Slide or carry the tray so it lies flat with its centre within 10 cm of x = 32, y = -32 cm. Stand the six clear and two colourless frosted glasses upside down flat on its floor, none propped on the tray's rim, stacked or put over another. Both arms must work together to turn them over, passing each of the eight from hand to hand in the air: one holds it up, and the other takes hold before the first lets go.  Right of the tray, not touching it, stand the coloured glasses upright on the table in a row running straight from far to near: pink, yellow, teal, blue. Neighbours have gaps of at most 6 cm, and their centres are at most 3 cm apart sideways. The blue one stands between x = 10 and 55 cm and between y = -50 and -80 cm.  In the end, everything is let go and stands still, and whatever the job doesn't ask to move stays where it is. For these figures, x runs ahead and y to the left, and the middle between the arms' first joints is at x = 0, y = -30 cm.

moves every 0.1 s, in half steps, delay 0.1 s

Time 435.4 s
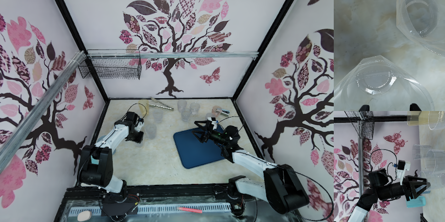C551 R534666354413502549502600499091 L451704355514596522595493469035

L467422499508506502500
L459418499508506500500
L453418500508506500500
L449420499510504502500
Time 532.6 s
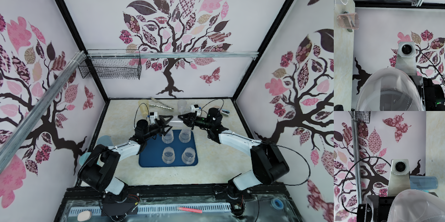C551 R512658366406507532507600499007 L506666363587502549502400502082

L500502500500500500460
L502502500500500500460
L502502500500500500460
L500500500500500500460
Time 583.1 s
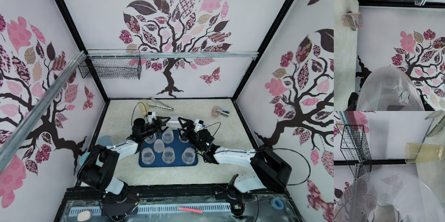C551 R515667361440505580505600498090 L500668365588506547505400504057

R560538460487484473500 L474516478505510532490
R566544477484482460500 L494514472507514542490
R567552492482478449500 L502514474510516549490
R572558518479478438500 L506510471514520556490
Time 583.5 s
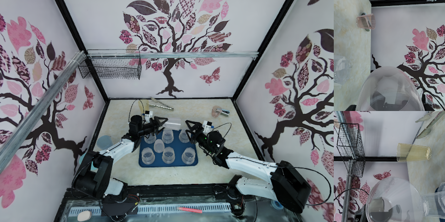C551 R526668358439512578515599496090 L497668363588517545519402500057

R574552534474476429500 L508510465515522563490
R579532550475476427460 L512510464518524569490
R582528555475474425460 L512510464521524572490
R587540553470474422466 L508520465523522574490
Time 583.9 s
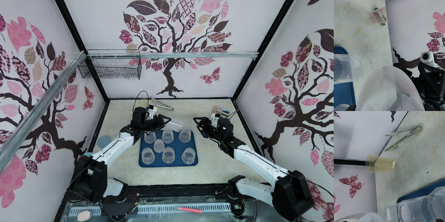C551 R542671368445537575545589489062 L500664361585536539544411486057

R590548550466474421487 L505534466520522576490
R592544548466474421493 L504554470518520579490
R596538549468474421500 L503562476517518581490
R600536550468474420500 L501564476517518581490
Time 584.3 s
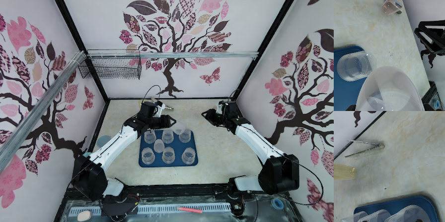C551 R558673383460566564578561486039 L506664357572559536569437465057

R606536551467478417500 L496558479520518580490
R607532556469480418500 L498556479520518576490
R608530560470482420500 L500554482521518572490
R601532565474486429500 L500552482519516565490
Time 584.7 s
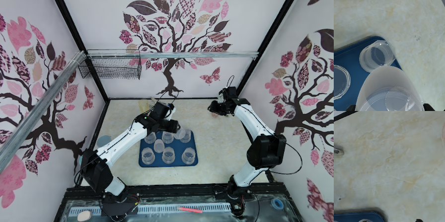C551 R573675397483582554596526490039 L510669354554576536580467450057

R591534571479488436500 L499548485518514561490
R573546561482492451500 L499540487514512550490
R558554553486496462500 L498534489511510543490
R541560529485500476500 L496528491507506532490
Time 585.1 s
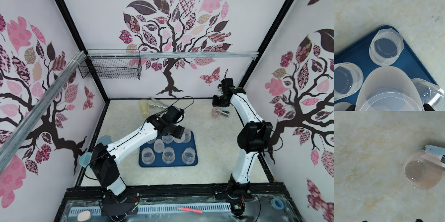C551 R582678409500586550600503495039 L514674352540583538581488442057

R531558517487502485500 L493524492505504526490
R521540507490502492500 L489518496502502519490
R516522503493504494500 L488512497501500513490
R514514503495504495500 L488510497500500510490
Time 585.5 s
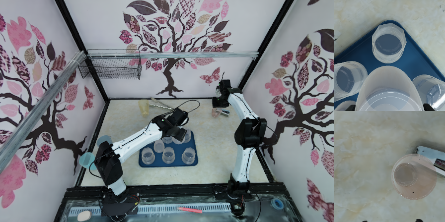C551 R585685412506588546600496496039 L515676351533586540579497439057

R512514503495504497500 L488510497500500508490
R510514502495504497500 L489510496500500508490
R510514502495504497500 L489508496500500508490
R508514500497504497500 L491510496498500508490
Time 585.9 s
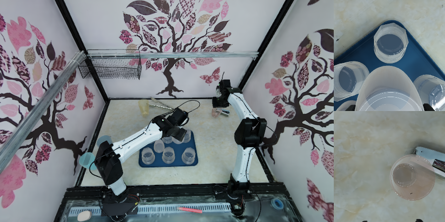C551 R586686412507589546600494496039 L514677351532586540579499439057

R507510497 L493508496
R505504497 L495506497
R502504498 L498504500
R500504498
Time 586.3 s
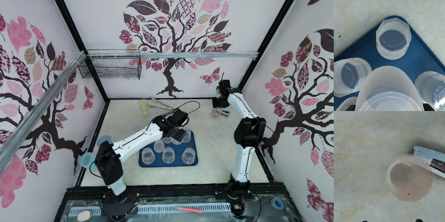C551 R587686412508589545600493495039 L513678350529587540579501439057

R498504498
R498504498
hold
R498504498
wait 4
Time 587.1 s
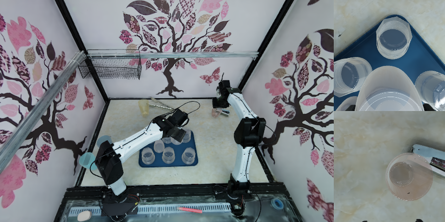C551 R587687412508589544600493495039 L513678350529587539579501439057

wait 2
R501506513 L511506504503500495490
R503516525504498501500 L520512510506498491490
R505536544 L525536509506500491490
R508548559508498500500 L523560507506500493490
R508558565508498500500 L512586503
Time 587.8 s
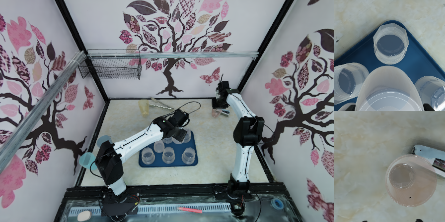C551 R588692414509590543600493494039 L515680351532585541579500438057

R508560565510498500500 L508592502502498498490
R506556557510498500500 L503584503500496498490
R506550546510498500500 L503572503
R503538533506496501500 L500558502500496498490
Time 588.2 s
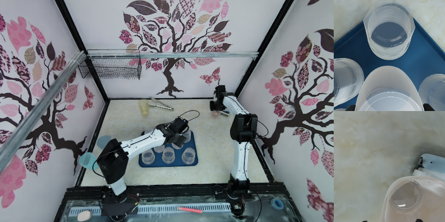C551 R589706421509590543600493493039 L515695350530587539578501438057

R502538521 L496548499
R501528513 L500528500
R500518508 L498518500
R498508508 L500510502
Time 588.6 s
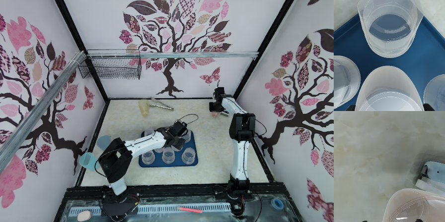C551 R590710423509589544600493493039 L515700350530587539578501438057

R498504508 L498510500
R497506505 L496512499
R497506505 L495514497
R497506503 L495510497
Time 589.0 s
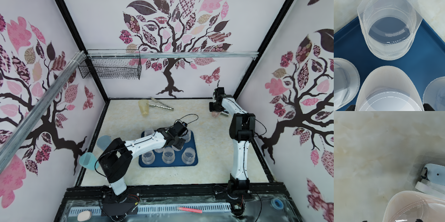C551 R590710423509589545600493494039 L515701350530587540579501438057

R498506502 L498506500
hold
hold
hold
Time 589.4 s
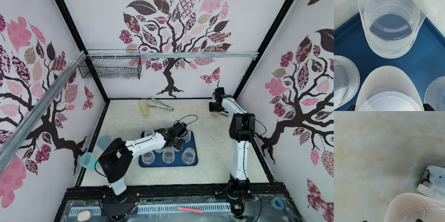C551 R590710424508589545600493495039 L515701350530587540579501439057

hold
hold
R500502500498502500462 L500506500
R502502500498502500462 L500514500
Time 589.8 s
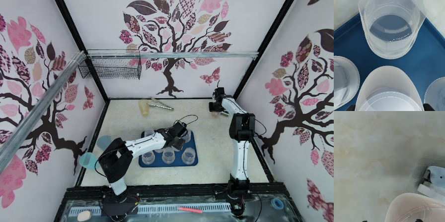C551 R590710424508589545600493495017 L515701350530586540579501439057

R502500500498502500484 L500514500500500502516
R502502500498500500492 L498514498498500502516
R500502500498500500492 L498510498500500502515
R500502500498500500492 L498506498
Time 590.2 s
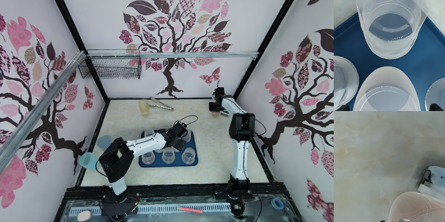C551 R589710424508589545600494495009 L515703350530586540579501439071

R501498496 L488498491495500505500
R501494494496500499492 L481488486492500510500
R500484492 L479460485492502510500
R501476488 L482428490492502509500
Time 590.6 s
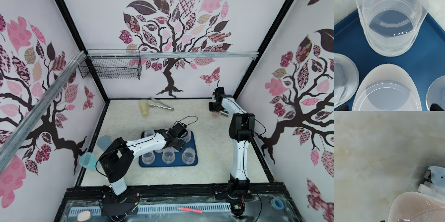C551 R589710424508590544600493495009 L514703349527588538579502439071

R501464488496500501492 L475406503497504503500
R500450490 L464400507
R499432496 L426420513495504503500
R497424497 L400436519492502507500
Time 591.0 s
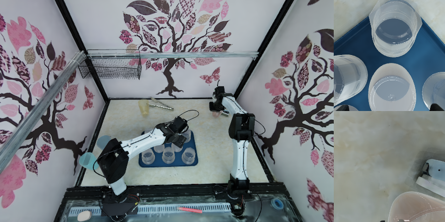C551 R590707422508591541600493495009 L511690352527588539579502439071

R493422496504502499492 L367454527490500508500
R487424495 L352460532488500508500
R478434487504502499492 L339460533488500508500
R475438484506504499492 L334458530489500506500
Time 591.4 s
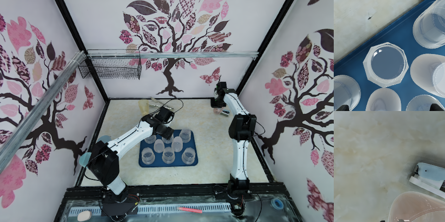C551 R589697423508590542600494495009 L487685361520590538584504446071

R462446476506504499492 L337456518489502504468
R455438472510504500492 L336454510489502502468
R449432460511506498492 L339454490492502500483
R448422458515506499492 L341456476493502496500
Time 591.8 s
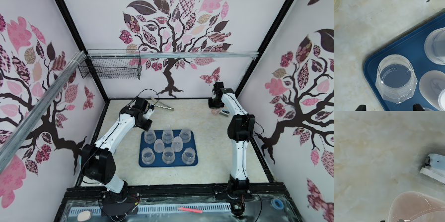C551 R584699419507592539600494495009 L462682367514592535588505453041

R444418455519506498492 L345458452495502495500
R442424455519506498492 L349456441497500493500
R441430459519506498492 L361458423500500490500
R441436463518506500492 L374462411502500490500
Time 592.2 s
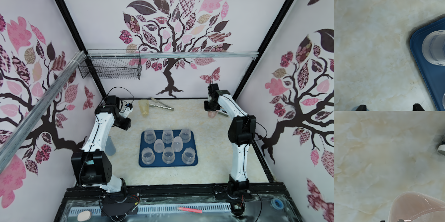C551 R573696410508592538600493495009 L428678362510593534593504464040

R448444468520506500492 L393468397504500489500
R453450470520506500492 L407474388506498489500
R462458477520506500492 L428484376509498488500
R466464485522504501492 L443488375511496488500
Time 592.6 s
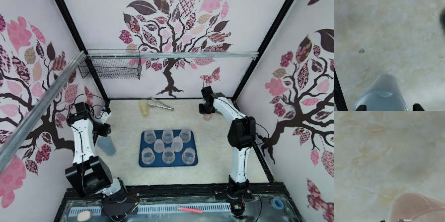C551 R564696404508592538600493495009 L408674349507592538596504473040

R473474492522504501492 L466492374515496489500
R477480495520504500492 L481490379518496492500
R482486500520504502492 L496492387520494494500
R487490501520504502492 L504492395521492496500
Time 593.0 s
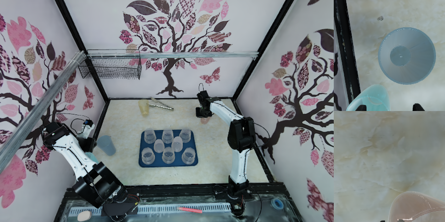C551 R559702400508592539600493496009 L394674326501590544599505488040

R493492503518504502492 L511496412521492496500
R497488505518502500492 L512498427521494498500
R496478509520502500492 L511504449519494498500
R496478509518502500492 L508510463517492497500
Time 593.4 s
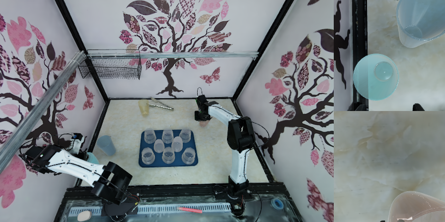C551 R559709399509592538600493495009 L390675311493587549600508500040

R496476507516502499492 L519516486516498493500
R498472508515502499492 L526518504514502493500
R499470504514502501492 L524508513513506495500
R500470502512502501492 L519496514513506497500
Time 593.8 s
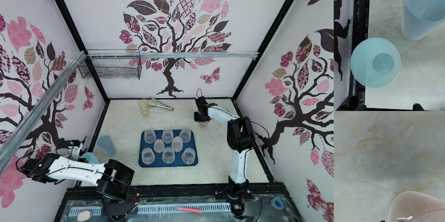C551 R559711399509591540600493495009 L391680308493586550600506504040

R498470500510502500492 L515488514513504499500
R498470500510502500492 L518488512511504498500
R498470500510502500492 L518488512511504496500
R498470500510502500492 L520490510511504496500
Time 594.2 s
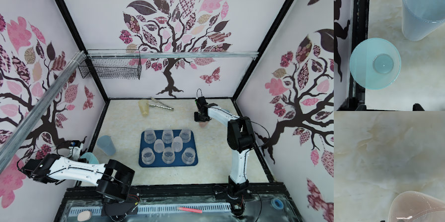C551 R559711399509591541600493495009 L391680308493586551600507503040

R498472500508502500492 L518492510509504496500
R500472502508502500492 L517494506507502495500
R501474506508500500492 L512498503
R501484504 L506500501
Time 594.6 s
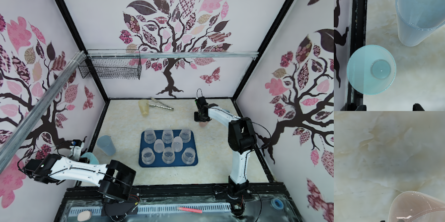C551 R559708399509590543600493494009 L393678310494584555600506502040

R502496502 L502502498
R502504500
R500504500
hold
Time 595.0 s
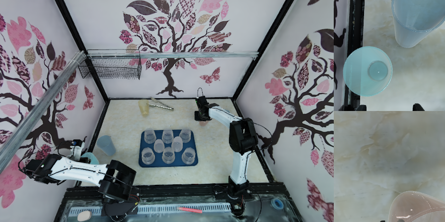C551 R559707399509589545600493494009 L393678310495583555600505502040

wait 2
R500504502 L484506507499496504500
R500506502 L472512516500490508500
R500508502 L466528534502490511500
R500510502 L463538547501492513500
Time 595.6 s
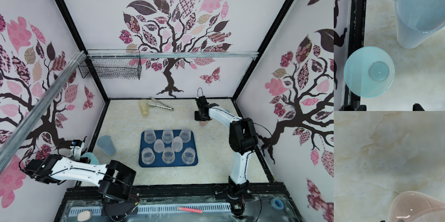C551 R559707399509589545600493494009 L392681311494583556600505503040

R500512502 L470556555500496510500
R500514500 L474568556500498510500
R500516498 L480572545498496508500
R500518498 L480568535499496506500
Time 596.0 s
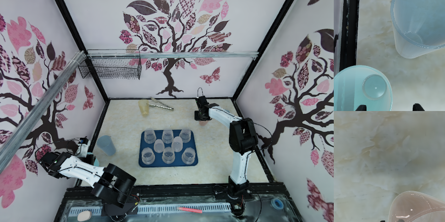C551 R559706400509589546600493494009 L394691319497583556600504500040

R501520496 L478550524499494506500
R501520496 L480538516497496505500
R501518496 L479520512496496507500
R500516498 L480508508498496508500
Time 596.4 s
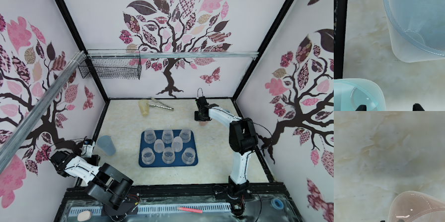C551 R559707400509589546600493494009 L394700322499583555600501501040

R500514498 L480502506498496508500
R500514498 L485502503498496508500
R500514498 L487502503497498505500
R500512498 L487502501497498505500
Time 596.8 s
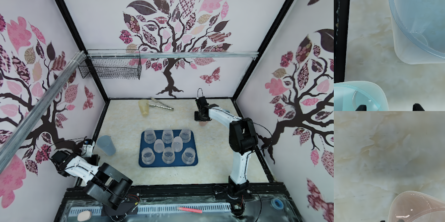C551 R559708400509589546600493494009 L393700322497583555600502501040

R500512498 L489500502497498505500
R500512498 L489498502
R500512498 L493498503
R500510498 L496498501
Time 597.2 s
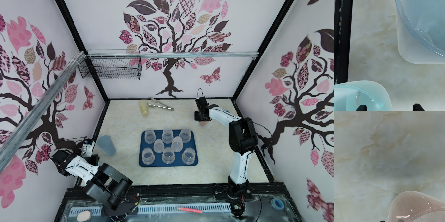C551 R559708399509589545600493494009 L392701322495584554600505502040

R500508498 L498498502
R500504500
hold
hold
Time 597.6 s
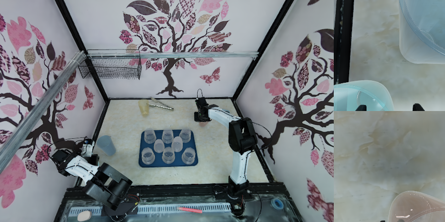C551 R559709399509589545600493494009 L392701322495584554600505502040

hold
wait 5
R500500502 L500498502502500500460
R500502502 L500500502502500500460
R500504502500500502522 L500500502502500500482
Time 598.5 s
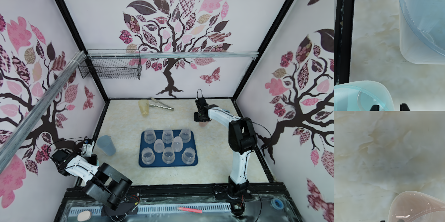C551 R559709399509589544600493494009 L392701322494584554600505502011

R500504500500500502522 L500500500502500500490
R500502500500500502518 L500500500500500500490
L500500500500500500490
R501500496 L511490496499500494490
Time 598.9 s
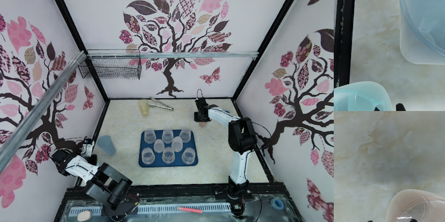C551 R559710399509589545600493494030 L392701322494584554600505502011

R500496492498500500500 L522480491496500489490
R501488488 L527450489495500487490
R501480484496502499500 L527424487495500487490
R502466480 L526388491496502489490
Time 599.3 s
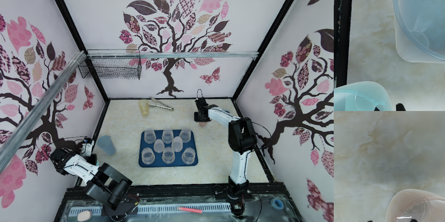C551 R559710399510589544600492494030 L393695322497585553600502502011

R500452480496502499500 L531368490498502489490
R500432482 L541346499502506492490
R499416484 L550338507504510493490
R502402480506502501500 L568342525509520496490
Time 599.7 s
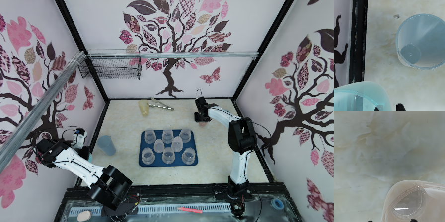C551 R559707397510591540599491495030 L393669324493583555600508501011

R505394478508502502500 L579352540513528499490
R512390474512504503500 L604376551516536499490
R518392471512506501500 L616390560518540502490
R528396465515506499500 L624412559518542502490
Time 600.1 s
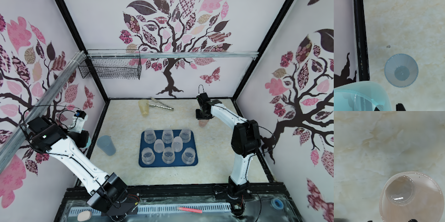C551 R560695394510590543600492495030 L405644333499577564597516481011

R537400463515508499500 L621424557518540502490
R546404457516508499500 L613440553516534499490
R552410448517508497500 L608450552516530499490
R561418444515510497500 L605458555518528502490
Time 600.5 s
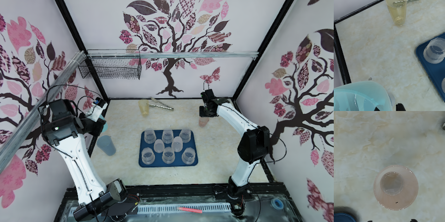C551 R563683391510586550599493493030 L425634341516571569589519460011

R563420444513510497500 L604462557520526500490
R562420448515510497500 L608468558520524500490
R561422446515508495500 L614474561519522498490
R562426442515508495500 L626490560515524497490
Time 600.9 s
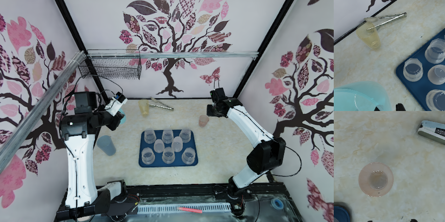C551 R572669384513581557599493487030 L450630348535566567576521439011

R564428442515508495500 L634504560511524494490
R564432440517508496500 L646524554507522495490
R564436438517508496500 L653532549505522497490
R565440436517506496500 L657544540502518498490
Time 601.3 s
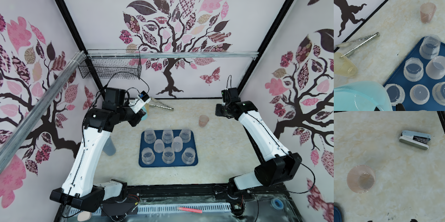C551 R580659378516576563598493483030 L472634353548565558564519426010

R564440438519506496500 L656550536500516498490
R562444440519506498500 L655562523498514502490
R558446439519504498500 L652566514497512503490
R554450440520502500500 L651570502497512505490
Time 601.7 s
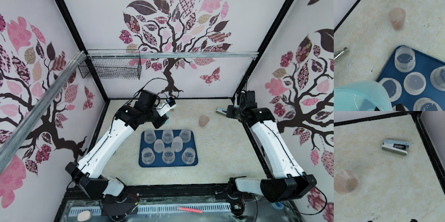C551 R592649368522567571597493476030 L503647353556570543548515414010

R552454440520500500500 L651572494495512505490
R547458445520500500500 L648572487494512507490
R543458452520500500500 L651566483496510507490
R535464460518500500500 L650562479498512508490
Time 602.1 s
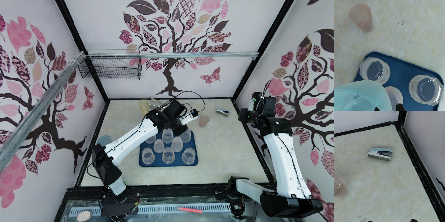C551 R602643360526561574595494471030 L525661348555578531537510408010

R530468466518498500500 L649564475496512507490
R520472472516496501500 L646566476497512505490
R516474475516496501500 L646570478497510505490
R510474480516496501500 L632572483499508504490
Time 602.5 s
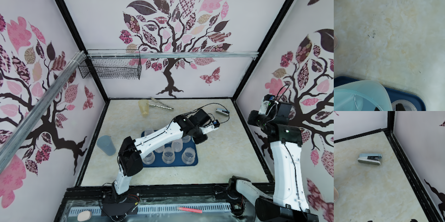C551 R609639354530557577594496466030 L551674341554582520526506404010

R510478482515496499500 L621572487502508502490
R505480487513496499500 L581574493
R503482488512496501500 L556572498503502503490
R500482492512496501500 L522564501501498504490
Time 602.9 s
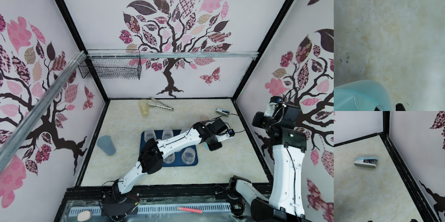C551 R613638351532554578593497465030 L570687336554583514519504402010

R500484492512498501500 L511558506503498505490
R495484495510496500500 L504540509
R495486497510496500500 L504528511
R494486499508496500500 L506518510
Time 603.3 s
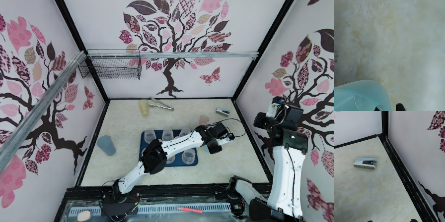C551 R614637350532553578593497464030 L571694336552585512518503402010

R492486498508496500500 L504516509
R492488498508496500500 L504516509
R492488498508496500500 L502518509
R494488499508496500500 L502516509
